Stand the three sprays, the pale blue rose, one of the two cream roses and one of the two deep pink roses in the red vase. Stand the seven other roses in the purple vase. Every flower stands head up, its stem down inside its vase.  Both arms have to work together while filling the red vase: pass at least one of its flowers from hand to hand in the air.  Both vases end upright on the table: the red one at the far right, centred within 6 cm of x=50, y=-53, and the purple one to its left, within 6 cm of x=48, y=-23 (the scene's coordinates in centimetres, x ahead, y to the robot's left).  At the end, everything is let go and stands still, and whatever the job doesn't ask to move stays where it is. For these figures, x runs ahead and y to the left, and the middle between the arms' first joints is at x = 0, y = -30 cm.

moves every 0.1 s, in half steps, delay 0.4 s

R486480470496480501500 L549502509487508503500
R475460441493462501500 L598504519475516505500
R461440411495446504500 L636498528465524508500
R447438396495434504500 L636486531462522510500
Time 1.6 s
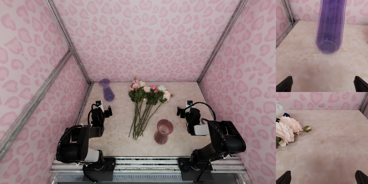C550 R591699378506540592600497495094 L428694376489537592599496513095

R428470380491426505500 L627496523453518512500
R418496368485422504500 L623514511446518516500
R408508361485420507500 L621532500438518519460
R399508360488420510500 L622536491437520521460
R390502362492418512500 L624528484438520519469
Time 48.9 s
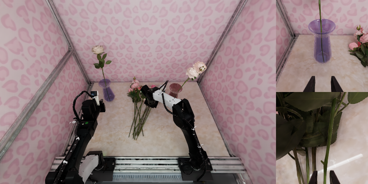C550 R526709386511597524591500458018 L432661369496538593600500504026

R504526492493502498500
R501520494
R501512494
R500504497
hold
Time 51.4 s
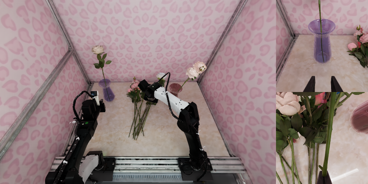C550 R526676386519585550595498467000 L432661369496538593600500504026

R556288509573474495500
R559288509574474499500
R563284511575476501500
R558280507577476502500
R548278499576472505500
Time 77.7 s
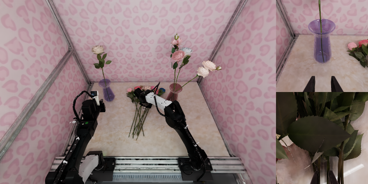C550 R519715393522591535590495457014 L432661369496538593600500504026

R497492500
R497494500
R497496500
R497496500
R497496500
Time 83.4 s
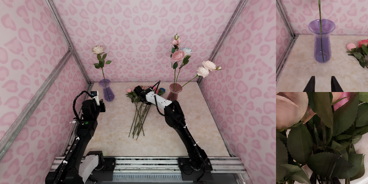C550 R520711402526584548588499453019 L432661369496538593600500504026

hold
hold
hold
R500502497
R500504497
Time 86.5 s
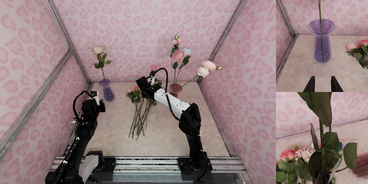C550 R526659403528549582595497470001 L432661369496538593600500504026

R549300468559472506500
R545302463561468505500
R540300457563468505500
R538294451568468507500
R536292443570472507500
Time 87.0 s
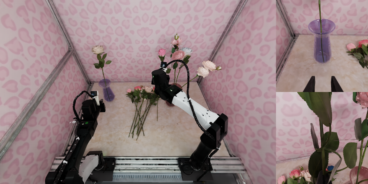C550 R537624397516523596598504483001 L432661369496538593600500504026

R535294435572474506500
R538292433576478505500
R544282428579480505500
R568322470569484506500
R587368512556486506500
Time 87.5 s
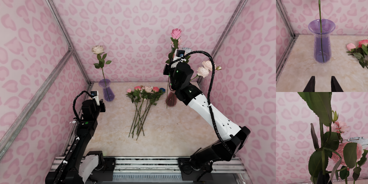C550 R548590392502489599600509499001 L432661369496538593600500504026

R589432552539488504500
R567482579524484501500
R533512569516478500500
R518512545517478502500
R498482501523480502500
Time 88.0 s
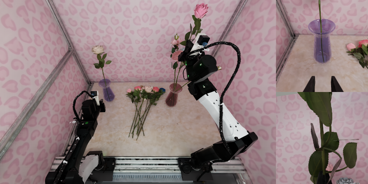C550 R564567393501461592600509503001 L432661369496538593600500504026

R490462475525484503500
R484462471523486502500
R487468475517488502500
R488474476514490501500
R489476478514492501500
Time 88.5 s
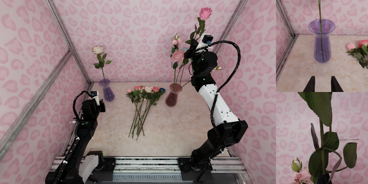C550 R575575410499462592599510506001 L432661369496538593600500504026

R495476478514494501500
R498476478511496501500
R499474480510498502500
R500478482507500502500
R503484485
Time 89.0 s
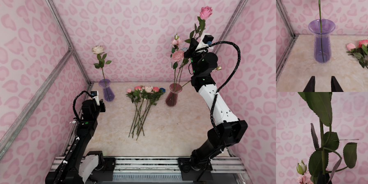C550 R573574409495458591599510510001 L432661369496538593600500504026

R502492490
hold
R499508506
R499512508
R499512508
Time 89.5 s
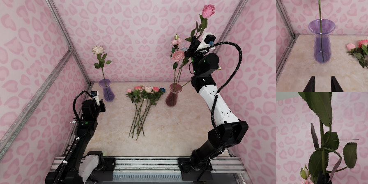C550 R573570406494453588599510512001 L432661369496538593600500504026

R499510508
R499508508
R499508508
R499508506
R501508507
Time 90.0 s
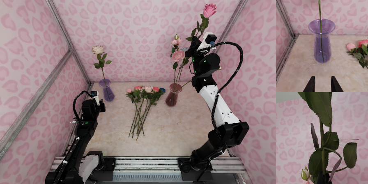C550 R573570405494453588599510512001 L432661369496538593600500504026

R499506506
R499506506
R499504506
R501504504
R501502504
R500532503
R497564503500502497500
R500598503499502498500
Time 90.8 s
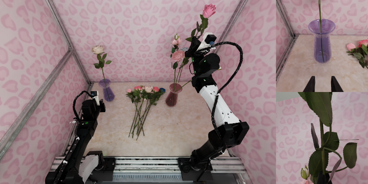C550 R573570406494454588599510512001 L432661369496538593600500504026

R505594491
R513572474513502503500
R516554466519502505500
R518544465521502506500
R519546469519502508500
R517552476518502509500
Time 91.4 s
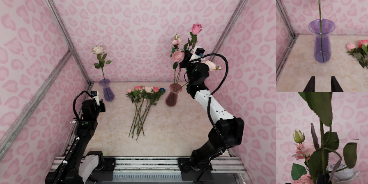C550 R572596412493465593599509511001 L432661369496538593600500504026

R515562483515502509500
R514574491510502510500
R513584500508502509500
R512566496508502506500
R511540491512502506500
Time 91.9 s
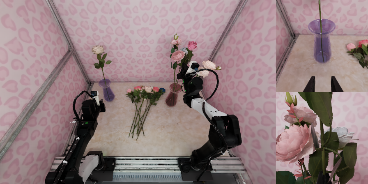C550 R573616410494465594599511511001 L432661369496538593600500504026

R510504487517502505500
R510482487517502505500
R510478487514504504526
R510482490510502502526
R508488491507502502517
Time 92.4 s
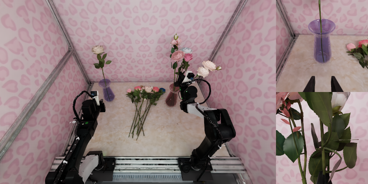C550 R573635411494468595599514510001 L432661369496538593600500504026

R506492492
R506494495
R505496496
R509486451
R513478405
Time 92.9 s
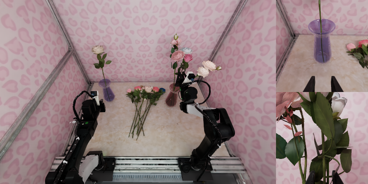C550 R574633410496463593598514510025 L432661369496538593600500504026

R500474379490504500500
R484458376486508501500
R444498425466510502500
R403560473440508500500
R385618517419510496500
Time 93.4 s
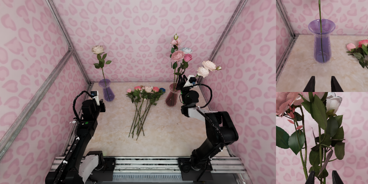C550 R576634398497466594598515509025 L432661369496538593600500504026

R386634534411512492500
R390628533414514493500
R392628529415514494500
R390638520417514493507
R391644512417512493507
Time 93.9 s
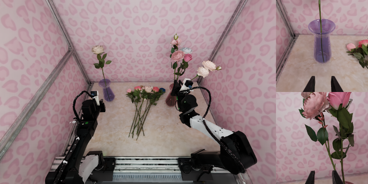C550 R560634388498485599598520505025 L432661369496538593600500504026

R393650499418512492500
R399652487418514492500
R405654469420516490500
R412656453420518490500
R423654434419518489500
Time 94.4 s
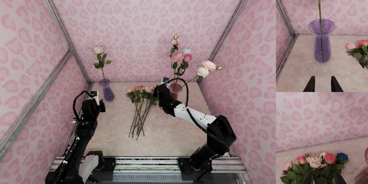C550 R534656395501532595598518492032 L432661369496538593600500504026

R430652420417516490500
R438644414414512493500
R444638412412510494500
R472594422432506493500
R502558426453502489500
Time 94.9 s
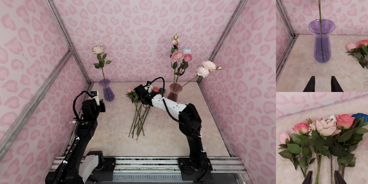C550 R509686395509573568597510477032 L432661369496538593600500504026

R521524431467500488500
R512502451481498492500
R507496461487498493500
R505494465489496493500
R504492471491496495500
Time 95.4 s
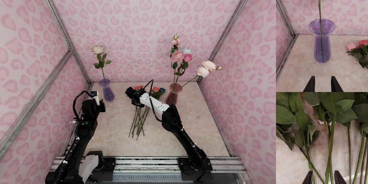C550 R501703389511590542595502470032 L432661369496538593600500504026

R502492480495498497500
R505490491
R504488499
R503486503
R499486506
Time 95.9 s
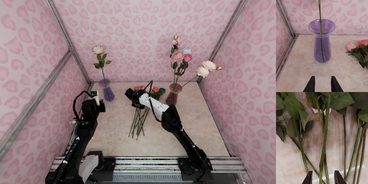C550 R502705383514592536596497471032 L432661369496538593600500504026

R499486506
R499488506
R498490504
R500496503
hold
R503504500
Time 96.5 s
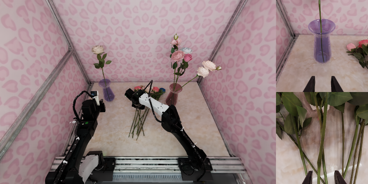C550 R502704383514592536596497471032 L432661369496538593600500504026

R503504500
R503504500
R503504500
R503504500
R503504500
R501504502
R503504500
R503524500
R501538502
R501546502
R497538505501502502500
R495526507
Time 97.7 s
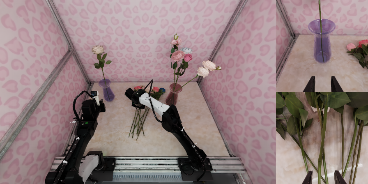C550 R502703383514592536596497471032 L432661369496538593600500504026

R495520507
R498524504
R501528502
R500526503
R500524503
